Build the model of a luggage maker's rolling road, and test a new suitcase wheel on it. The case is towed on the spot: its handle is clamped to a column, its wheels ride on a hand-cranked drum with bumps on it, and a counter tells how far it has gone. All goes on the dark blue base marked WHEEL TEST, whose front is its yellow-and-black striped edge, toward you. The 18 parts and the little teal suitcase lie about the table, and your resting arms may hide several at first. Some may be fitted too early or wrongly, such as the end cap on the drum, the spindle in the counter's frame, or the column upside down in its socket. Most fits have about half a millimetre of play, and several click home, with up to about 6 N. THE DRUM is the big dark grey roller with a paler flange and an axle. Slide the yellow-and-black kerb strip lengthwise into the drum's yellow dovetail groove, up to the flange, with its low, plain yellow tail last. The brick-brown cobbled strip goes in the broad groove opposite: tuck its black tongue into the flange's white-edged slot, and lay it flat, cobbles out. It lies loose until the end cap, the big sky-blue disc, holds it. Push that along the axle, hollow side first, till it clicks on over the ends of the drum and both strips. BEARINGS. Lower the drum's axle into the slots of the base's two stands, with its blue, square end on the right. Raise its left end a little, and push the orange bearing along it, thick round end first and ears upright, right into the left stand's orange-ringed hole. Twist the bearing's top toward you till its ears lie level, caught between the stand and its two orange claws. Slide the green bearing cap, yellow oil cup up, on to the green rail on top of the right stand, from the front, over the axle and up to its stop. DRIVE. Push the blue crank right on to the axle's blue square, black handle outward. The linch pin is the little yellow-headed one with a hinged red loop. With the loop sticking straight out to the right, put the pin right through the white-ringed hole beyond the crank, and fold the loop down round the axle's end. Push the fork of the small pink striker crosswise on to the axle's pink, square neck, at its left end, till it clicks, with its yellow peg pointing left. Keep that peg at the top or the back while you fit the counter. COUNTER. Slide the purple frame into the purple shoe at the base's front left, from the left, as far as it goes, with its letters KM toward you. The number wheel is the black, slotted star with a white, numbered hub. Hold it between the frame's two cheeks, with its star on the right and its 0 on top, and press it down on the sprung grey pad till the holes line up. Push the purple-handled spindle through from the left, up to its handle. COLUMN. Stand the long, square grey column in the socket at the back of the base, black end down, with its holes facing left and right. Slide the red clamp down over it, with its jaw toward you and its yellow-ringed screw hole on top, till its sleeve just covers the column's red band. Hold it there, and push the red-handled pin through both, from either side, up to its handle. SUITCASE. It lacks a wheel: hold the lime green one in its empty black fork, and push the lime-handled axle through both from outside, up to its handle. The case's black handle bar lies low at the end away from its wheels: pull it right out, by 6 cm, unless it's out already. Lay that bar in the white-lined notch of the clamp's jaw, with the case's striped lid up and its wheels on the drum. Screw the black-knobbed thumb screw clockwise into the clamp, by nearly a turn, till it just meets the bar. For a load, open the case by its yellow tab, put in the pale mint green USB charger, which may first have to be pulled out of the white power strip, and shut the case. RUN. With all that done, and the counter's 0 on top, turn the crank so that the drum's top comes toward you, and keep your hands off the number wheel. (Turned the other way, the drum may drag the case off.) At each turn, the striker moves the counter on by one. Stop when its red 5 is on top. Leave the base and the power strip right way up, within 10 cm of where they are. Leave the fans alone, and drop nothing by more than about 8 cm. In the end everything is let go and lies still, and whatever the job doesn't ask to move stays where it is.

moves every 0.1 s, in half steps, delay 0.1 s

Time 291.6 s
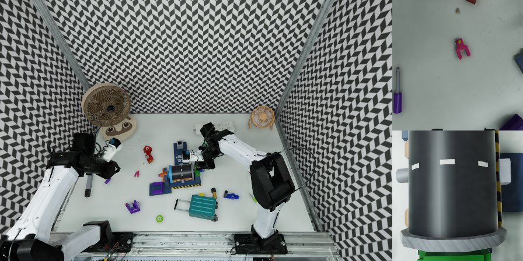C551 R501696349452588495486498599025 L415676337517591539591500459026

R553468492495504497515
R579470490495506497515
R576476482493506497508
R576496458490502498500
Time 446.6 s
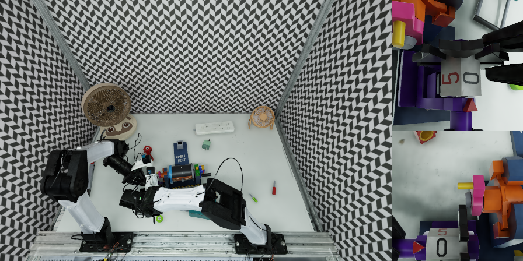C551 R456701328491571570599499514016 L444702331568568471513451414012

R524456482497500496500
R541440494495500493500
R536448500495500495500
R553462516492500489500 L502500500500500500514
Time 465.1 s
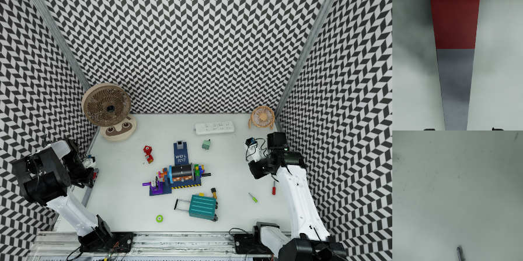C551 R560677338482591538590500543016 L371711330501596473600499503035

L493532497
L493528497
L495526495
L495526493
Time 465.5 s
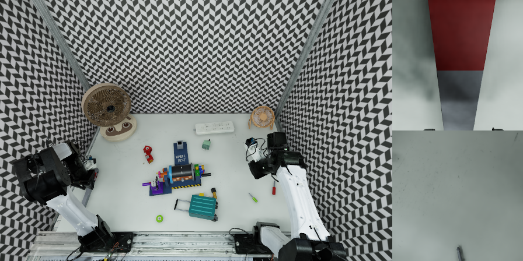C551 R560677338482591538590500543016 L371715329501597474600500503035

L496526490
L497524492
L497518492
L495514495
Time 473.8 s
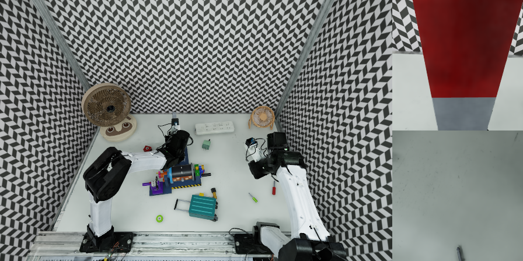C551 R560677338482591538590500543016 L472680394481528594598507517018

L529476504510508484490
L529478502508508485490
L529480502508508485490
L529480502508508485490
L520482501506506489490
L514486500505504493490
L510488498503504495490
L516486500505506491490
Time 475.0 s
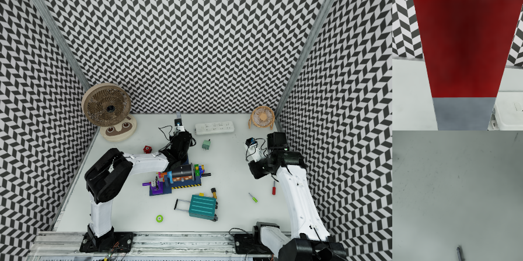C551 R560677338482591538590500543016 L482676392494524597599493508018

L461516510496488515490
L459514508495486517490
L457512507495486517490
L455512507495486519490
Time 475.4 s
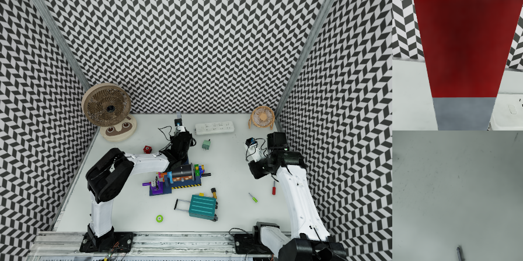C551 R560677338482591538590500543016 L482677393495523597599491507018

L455512507495486519490
L455514507495486519490
L458514504495486519490
L464514504494488515490
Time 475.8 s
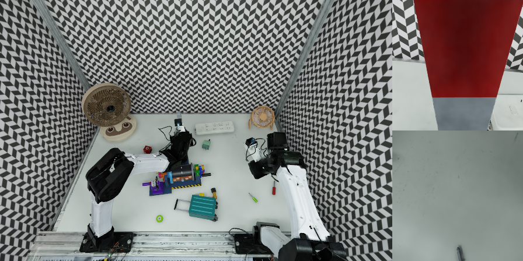C551 R560677338482591538590500543016 L482677393494523597599492508018

L472512502494490513490
L480510501495494509490
L492506499
hold
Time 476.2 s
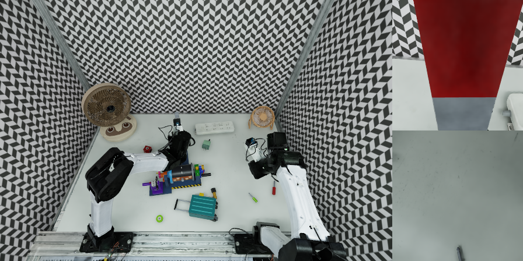C551 R560677338482591538590500543016 L478678393488524596599499513018

hold
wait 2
L498500500
L492502501
L492504503500500500490
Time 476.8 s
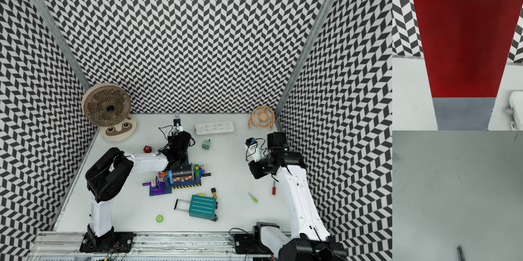C551 R560677338482591538590500543016 L477679393487525596599500513018

L496502503
hold
hold
hold
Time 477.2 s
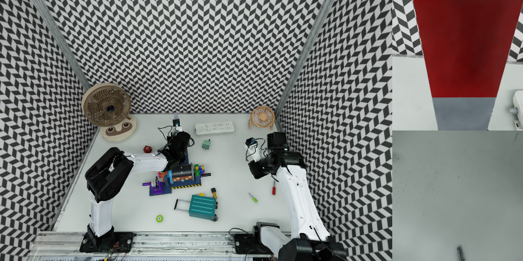C551 R560677338482591538590500543016 L476679393487525596599500514018

hold
L502500502
L503498504
L503500506
L503500508
L503500508
L503500508
L503500506
L503498506
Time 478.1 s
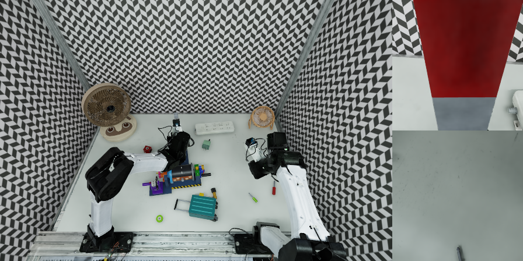C551 R560677338482591538590500543016 L476679393487525596599500513018

L503498506
L503498506
L501496504
L500494502
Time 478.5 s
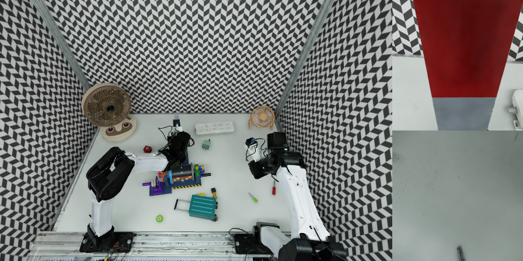C551 R560677338482591538590500543016 L477680394488525596599500513018

L500494500
L500494500
L500494500
L500494500
L500494500
L500494500
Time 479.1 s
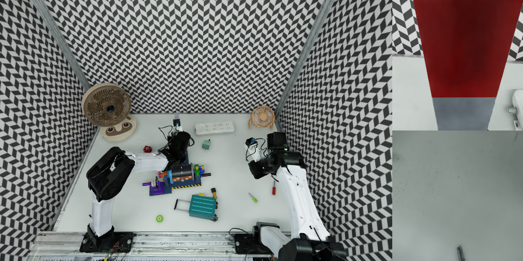C551 R560677338482591538590500543016 L477680394487525596599500513018

L500494500
L500494500
L500494500
L500494500
L500496500
L500496500
L500496500
L500496500
L500496500
L500496500
hold
L500500498
L500504498
L500510498
L500516498
L500518498
L500524498
L500530498
L500534498
L500538498
L500544498
L500500500
L500500500500500500490
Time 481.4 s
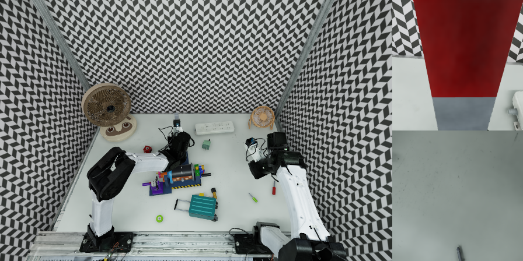C551 R560677338482591538590500543016 L477680394487524596599500513018

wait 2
L500500500
L502498498
L504498497
L503500495
L505504495498502500490
L505506493
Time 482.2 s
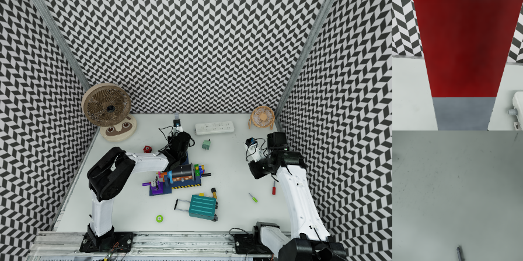C551 R560677338482591538590500543016 L477680394487524596599500514018

L505510493
L505514493
L505520495
L505526495
L505528495
L505534495
L505540495
L505542495
L505548495
L500500500500500500490
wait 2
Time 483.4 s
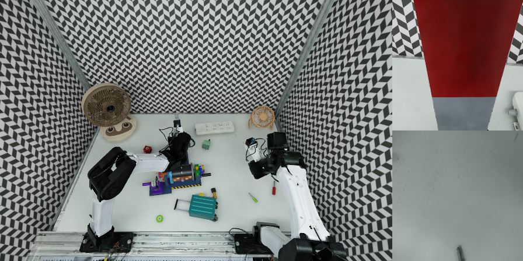C551 R560677338482591538590500543016 L477680394486523596599500514018

hold
L500500500
L502498498
L501498496
L501500496498502500490
L503504495
L503508495
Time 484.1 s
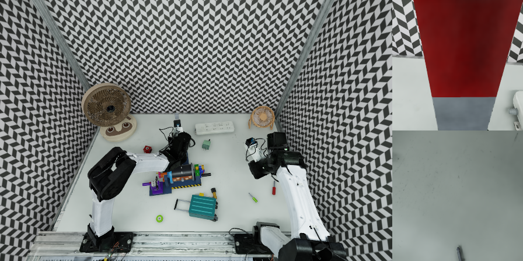C551 R560677338482591538590500543016 L477680394486524596599501514018

L503512495
L503518495
L503520495
L503524495
L503532495
L503536495
L503542495
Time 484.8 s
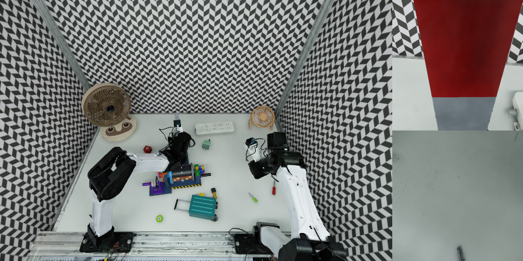C551 R560677338482591538590500543016 L477680394486523596599500514018

L503548495
L500500500500500500490
hold
hold
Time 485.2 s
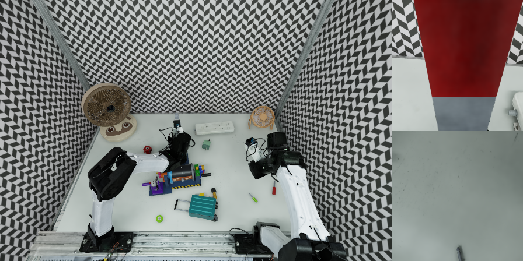C551 R560677338482591538590500543016 L477680394486523596599500514018

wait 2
L500500498
L500498498
L501498496
L501500496498502500490
L501502494
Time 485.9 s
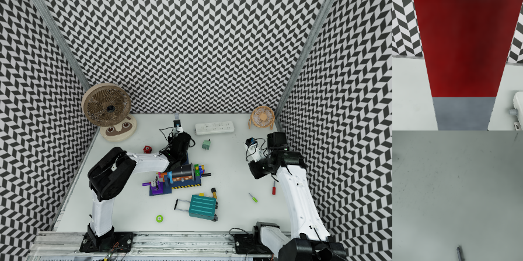C551 R560677338482591538590500543016 L477680394486523596599501514018

L501504494
L501508494
L501512494
L501518494
L501524494
L501526494
L501532494
L501538494
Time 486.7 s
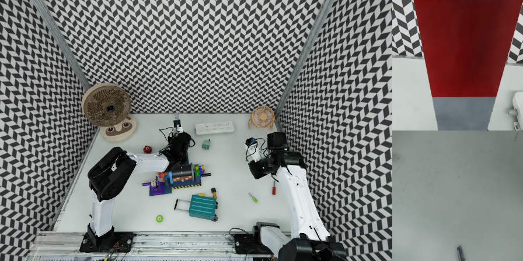C551 R560677338482591538590500543016 L477680394486523596599500514018

L500500500500500500490
hold
hold
hold
